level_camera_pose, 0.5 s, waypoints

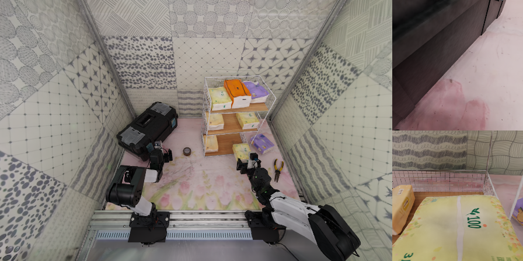R 296 756 413, -10 19 98, 99 0 11, 80. L -215 830 496, -7 47 88, 100 -3 9, 93. Camera 892, 1 77 63, 100 -1 0
R574689353490519598599500511080 L446707374493547588600497509093

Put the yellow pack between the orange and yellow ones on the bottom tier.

R572700375488514598599500512040
